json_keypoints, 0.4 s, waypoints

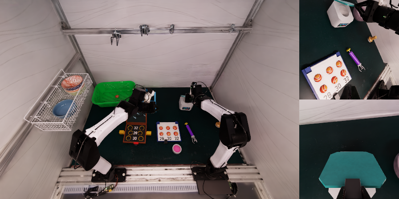R 496 -260 164, 75 -8 -66, -12 -99 -1, 20. L 321 6 258, 32 -76 -57, -42 -65 63, 0. Camera -129 57 874, 65 0 -76, -1 -100 -1
{"right": {"points": [406.2, -250.2, 243.3, 498.3, -240.0, 164.5, 493.7, -279.8, 164.1]}, "left": {"points": [282.3, 96.8, 326.0, 316.8, -0.5, 263.9, 325.2, 12.6, 251.3]}}

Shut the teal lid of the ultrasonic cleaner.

{"right": {"points": [382.0, -246.4, 199.1, 473.1, -237.0, 119.3, 468.3, -274.7, 118.4]}, "left": {"points": [282.5, 96.8, 325.9, 316.8, -0.5, 263.8, 325.2, 12.6, 251.2]}}
